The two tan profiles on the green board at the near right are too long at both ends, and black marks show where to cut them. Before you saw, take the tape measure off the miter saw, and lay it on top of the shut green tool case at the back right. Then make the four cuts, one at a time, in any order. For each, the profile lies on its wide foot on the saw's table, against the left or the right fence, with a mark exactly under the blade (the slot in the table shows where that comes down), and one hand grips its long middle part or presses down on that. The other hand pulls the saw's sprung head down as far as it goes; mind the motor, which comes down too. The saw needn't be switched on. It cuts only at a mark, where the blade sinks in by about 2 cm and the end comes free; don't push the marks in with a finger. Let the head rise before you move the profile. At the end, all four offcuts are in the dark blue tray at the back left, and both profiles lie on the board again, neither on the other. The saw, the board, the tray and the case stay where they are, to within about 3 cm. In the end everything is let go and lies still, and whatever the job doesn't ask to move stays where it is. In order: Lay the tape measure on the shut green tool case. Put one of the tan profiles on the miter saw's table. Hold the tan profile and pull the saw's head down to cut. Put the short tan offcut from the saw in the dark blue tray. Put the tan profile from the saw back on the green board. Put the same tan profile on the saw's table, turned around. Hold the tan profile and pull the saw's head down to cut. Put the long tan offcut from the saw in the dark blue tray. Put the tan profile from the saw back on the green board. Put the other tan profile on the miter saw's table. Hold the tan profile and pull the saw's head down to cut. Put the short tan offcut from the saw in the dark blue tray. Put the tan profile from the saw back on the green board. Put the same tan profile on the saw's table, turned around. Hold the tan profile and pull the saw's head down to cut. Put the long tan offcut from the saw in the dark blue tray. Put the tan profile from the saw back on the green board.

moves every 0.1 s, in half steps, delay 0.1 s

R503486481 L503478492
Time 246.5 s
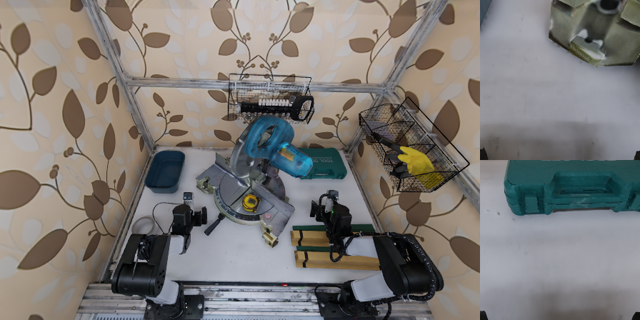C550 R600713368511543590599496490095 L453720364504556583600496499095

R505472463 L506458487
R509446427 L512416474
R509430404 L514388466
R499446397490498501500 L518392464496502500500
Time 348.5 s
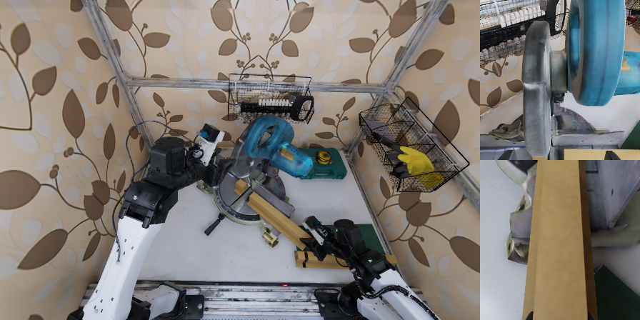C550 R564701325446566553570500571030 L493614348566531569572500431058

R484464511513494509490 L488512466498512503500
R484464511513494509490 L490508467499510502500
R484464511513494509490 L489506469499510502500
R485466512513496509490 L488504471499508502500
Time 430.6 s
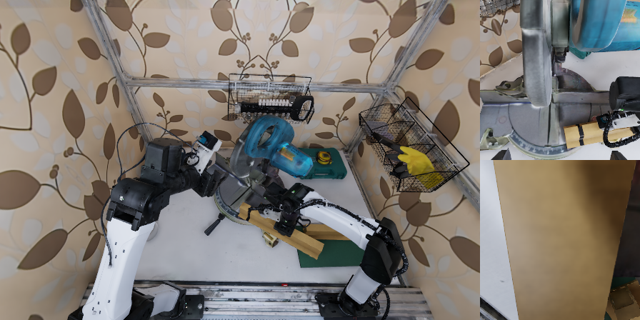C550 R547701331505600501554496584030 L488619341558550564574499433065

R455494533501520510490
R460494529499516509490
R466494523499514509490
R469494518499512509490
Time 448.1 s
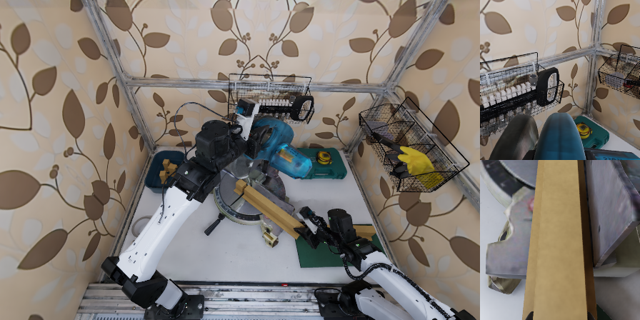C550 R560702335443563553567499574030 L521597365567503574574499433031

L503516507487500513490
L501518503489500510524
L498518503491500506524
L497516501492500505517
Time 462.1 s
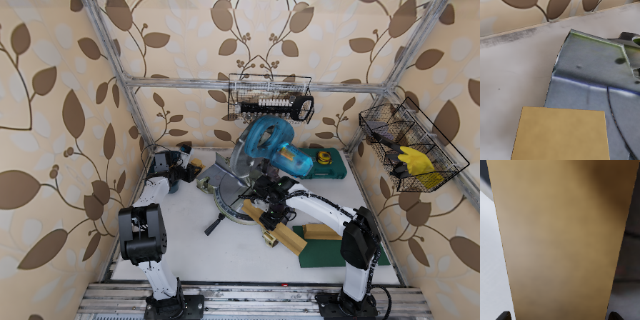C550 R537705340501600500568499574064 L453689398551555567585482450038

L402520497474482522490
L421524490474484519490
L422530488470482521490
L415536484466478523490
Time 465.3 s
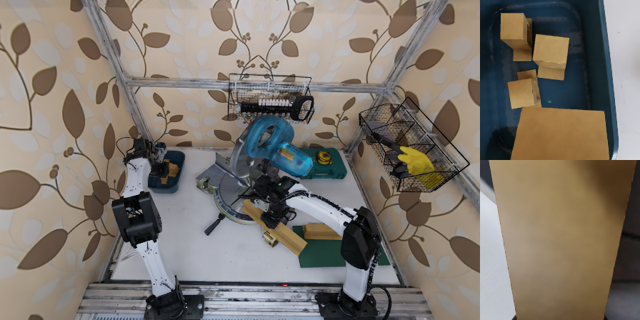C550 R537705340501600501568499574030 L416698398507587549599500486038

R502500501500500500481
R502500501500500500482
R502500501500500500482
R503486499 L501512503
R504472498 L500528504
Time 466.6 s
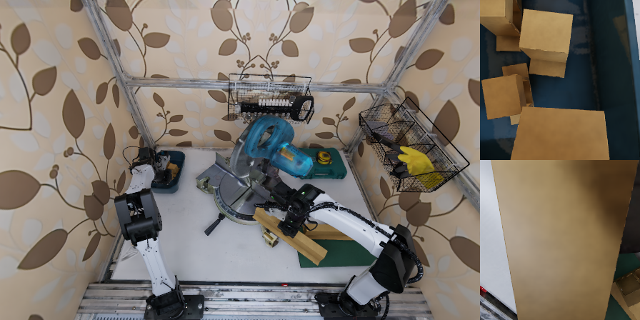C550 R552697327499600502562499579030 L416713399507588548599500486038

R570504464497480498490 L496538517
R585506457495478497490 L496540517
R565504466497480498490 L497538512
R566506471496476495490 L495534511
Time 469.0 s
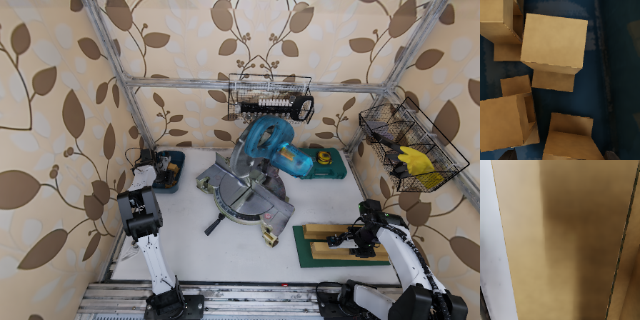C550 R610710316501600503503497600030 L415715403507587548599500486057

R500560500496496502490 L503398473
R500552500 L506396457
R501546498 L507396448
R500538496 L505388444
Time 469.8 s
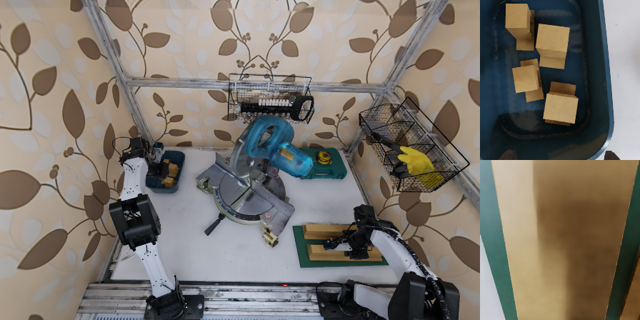C550 R610720317502600505501495600040 L415692393506588548599500487057

R498516485491498503534 L504468479
R497516482491498503507 L503474485
R496516481490498505500 L503472488
R496516481491500503500 L502472489
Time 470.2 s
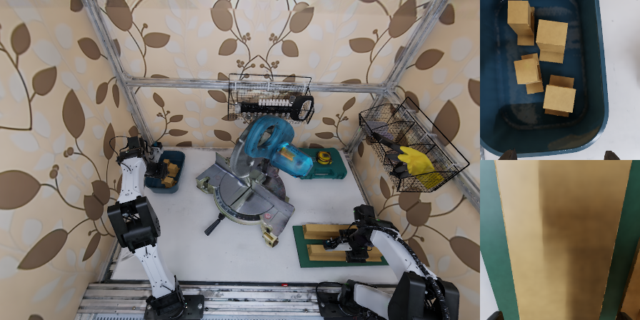C550 R610720318502600505501495600074 L416691392507588546599499487057

R495512485491500503500 L501472491
R495506492 L500476493
R498478496 L499488497
R497452498
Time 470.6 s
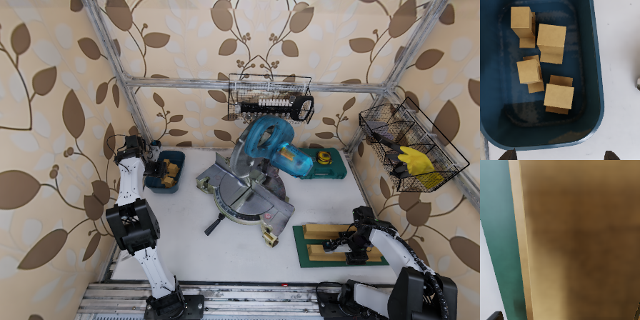C550 R610722315501600500501500600074 L416687391507587549599500486057

R498424499 L500508500
R499404502 L500508500
R497404493 L500508500
R494428487 L500508500
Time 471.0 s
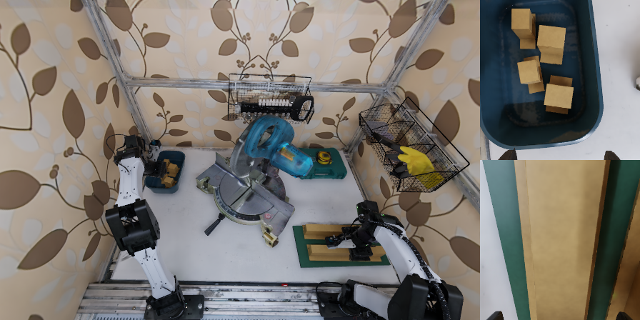C550 R611710318501600503501497600074 L416687391507587549599500485057

R493440481493500503500 L500508500
R493448481 L500508500
R494446487 L500506500
R494452491 L500506500
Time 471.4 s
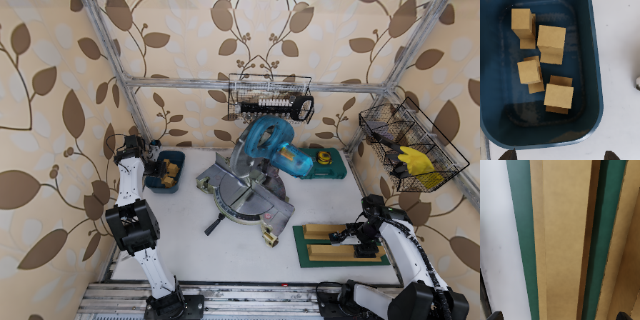C550 R610702317501600501501499600074 L416687391507587549599500485057

R494458491 L500508500
R494464491 L500506500
R494468494 L500506500
R496470495 L499504502
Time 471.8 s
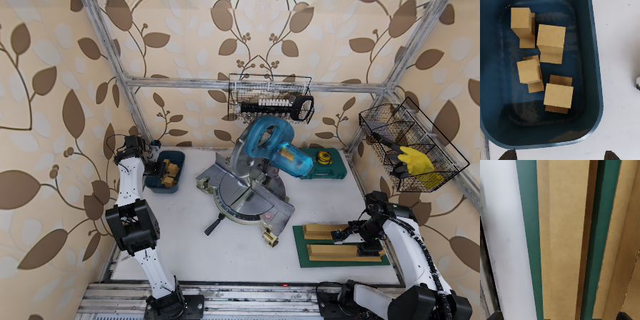C550 R610698316501600500501500600074 L416687391507587549599500485057

R495470497 L499504502
R497468498 L499504502
R497474498 L499504502
R497482498 L499504502
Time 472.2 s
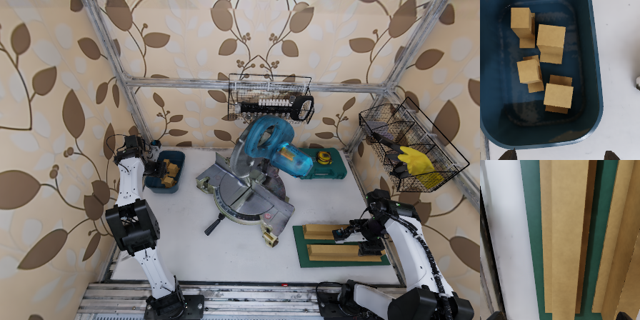C550 R610694316501600500501500600074 L416687391507587549599500485057

R495488497 L499504502
R497490498 L499504502
R496490500
R497490501
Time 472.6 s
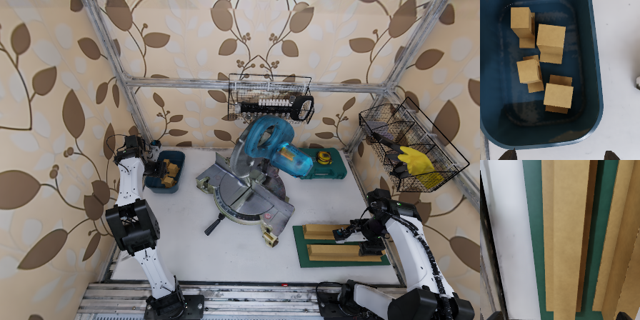C550 R610694316501600499501501600074 L416687391507587549599500485057

R497490501
R497492501
R497496501
hold
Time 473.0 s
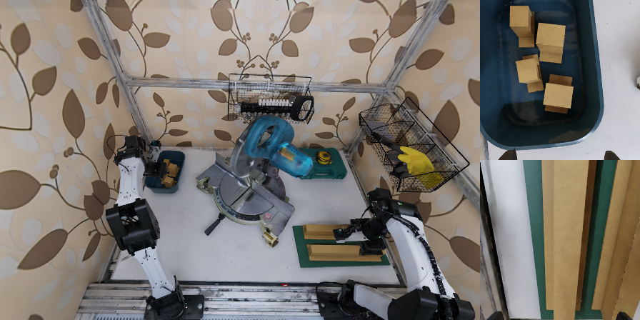C550 R610693316500600499501501600074 L416688391507587548599500485057

hold
hold
hold
hold
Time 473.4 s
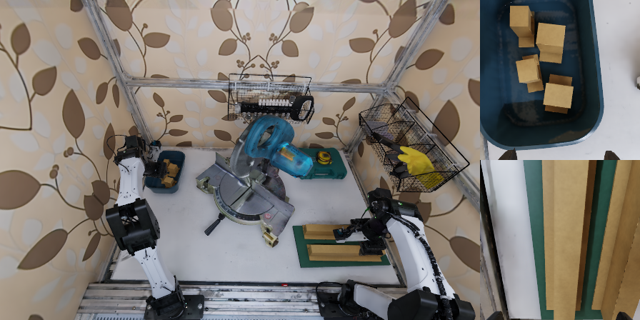C550 R610693316500600500501500600074 L416688391507587548599500485057

hold
hold
hold
hold
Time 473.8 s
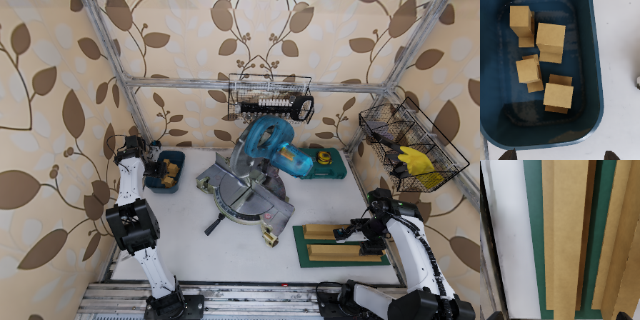C550 R610693316500600500501500600074 L416688391507587548599500485057

hold
hold
hold
hold
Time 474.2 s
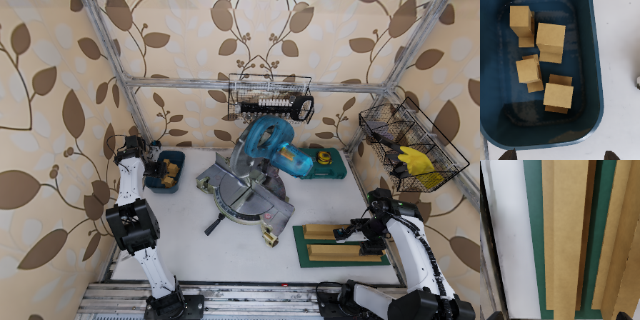C550 R610693316500600500501500600074 L416688391507587548599500485057

done
